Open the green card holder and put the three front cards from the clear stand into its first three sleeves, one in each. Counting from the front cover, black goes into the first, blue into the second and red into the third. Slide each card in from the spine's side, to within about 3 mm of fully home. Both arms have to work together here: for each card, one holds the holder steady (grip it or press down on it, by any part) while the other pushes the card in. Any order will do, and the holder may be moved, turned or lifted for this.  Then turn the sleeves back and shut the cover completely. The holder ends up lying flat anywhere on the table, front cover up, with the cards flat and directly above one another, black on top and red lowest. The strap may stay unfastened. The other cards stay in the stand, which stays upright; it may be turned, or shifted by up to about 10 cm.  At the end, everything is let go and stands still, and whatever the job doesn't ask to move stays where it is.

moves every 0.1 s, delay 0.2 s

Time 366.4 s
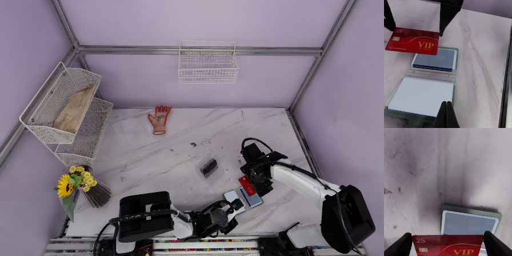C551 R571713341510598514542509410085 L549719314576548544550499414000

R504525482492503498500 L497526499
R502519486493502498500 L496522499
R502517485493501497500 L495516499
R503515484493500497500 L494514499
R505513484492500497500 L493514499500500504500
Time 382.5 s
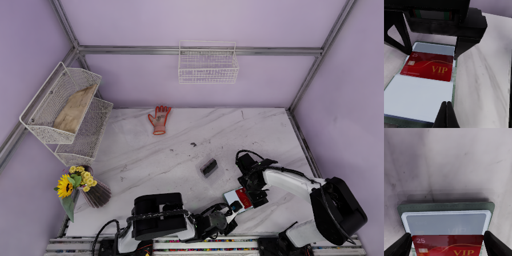C551 R567723332508600503537500407085 L550723314578545544550498414000

R509499504501501497500 L495510499499500505500
R508498503501502496500 L494510499499500505500
R506498500500501497500 L495510499499500505500
R505498500 L495510499499500505500
R505498499 L495510499499500505500
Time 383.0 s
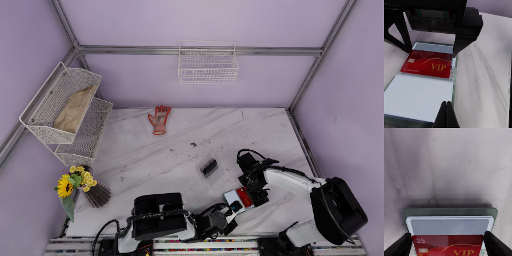C551 R568723333508600504538501407085 L550723314578545545551498414000

R505498499 L495510499499500505500
R504498499 L495510499499500505500
R504499499 L495510499499500505500
R503499499 L495510499499500505500
R503499499 L495510499499500505500
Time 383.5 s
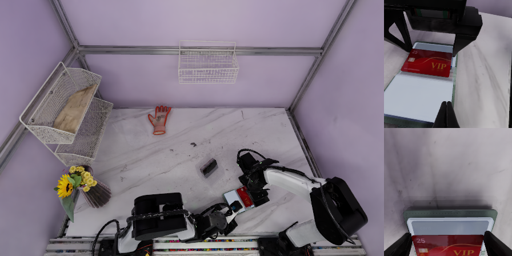C551 R569723334509599505537501407085 L550723314578545545551498414000

R502499498 L494510499499500505500
R501499498 L495510499499500505500
L495510499499500505500
R498499499 L495510499499500505500
R497499499 L495510499499500505500
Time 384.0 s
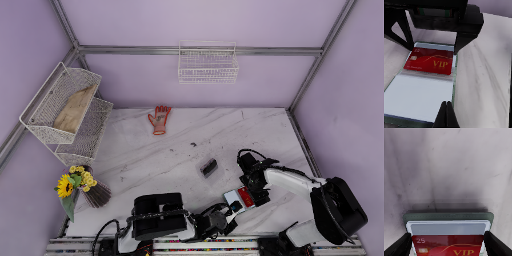C551 R570723333511599505537500407085 L550723314578545545551498414000

R497499499 L495510499499500505500
R497500500 L495510499499500505500
R497500500 L495510499499500505500
R497500500 L495510499499500505500
R496500500 L495510499499500505500
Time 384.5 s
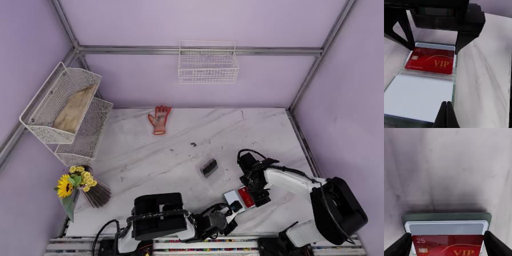C551 R570723333512599504537499407085 L550723314578545545551498414000

R495499499 L495510499499500505500
R495499499500500500500 L495510499499500505500
R495499498 L495510499499500505500
R494500498 L495510499499500505500
R495501497 L495510499499500505500
R496502497 L495510499499500505500
R496502498 L495510499499500505500
R497502498 L495510499499500505500
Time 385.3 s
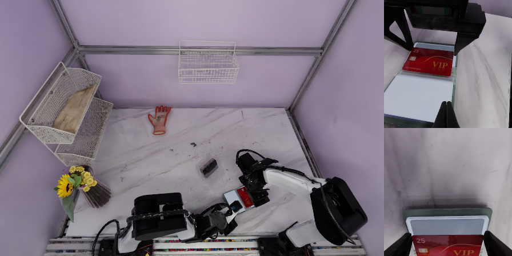C551 R569722333512599504536500407085 L550723314578545545551498414000

R497502498 L495510499499500505500
R498502499 L495510499499500505500
R498502499 L495510499499500505500
R498502499 L495510499499500505500
R498501499 L495510499499500505500
